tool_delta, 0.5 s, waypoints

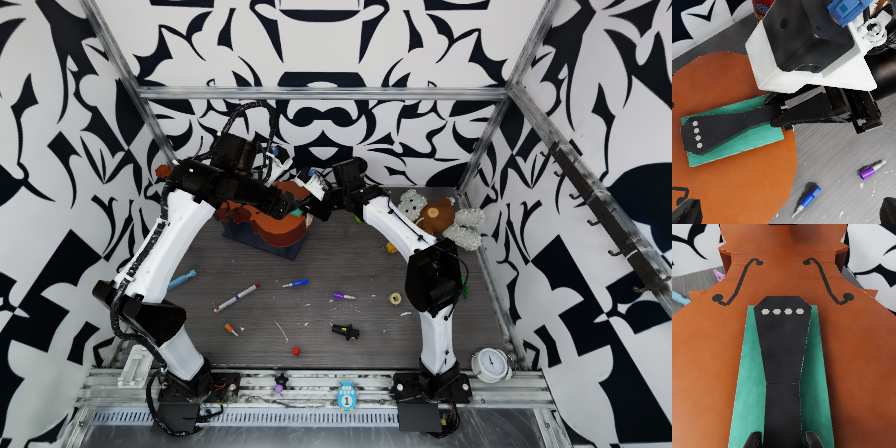R -85 657 581, -80 52 30, 35 0 94, 18. L -133 552 510, 42 75 51, 79 -2 -62, 89. Camera 897, 1 79 61, 100 -1 0

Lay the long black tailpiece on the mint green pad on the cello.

R500500500500500500516 L461493485502490502440
